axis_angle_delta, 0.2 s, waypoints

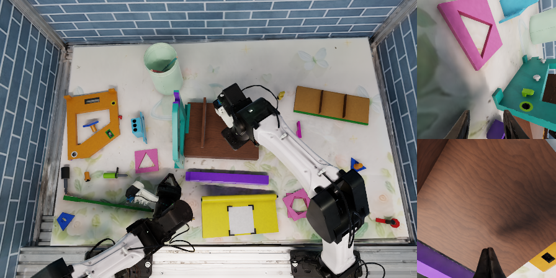R 375 -56 73, 9 9 -99, 61 -79 -2, 0. L 241 159 32, 79 1 -61, 57 -35 74, 39. Camera 154 18 868, 26 2 -97, -1 -100 -2

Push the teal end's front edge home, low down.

right position: 0.2 0.5 -1.0; rotation: -0.01 -0.14 0.99 1.1
left position: 0.6 -3.1 0.5; rotation: 0.65 -0.68 -0.33 8.7; gripper: 3.9
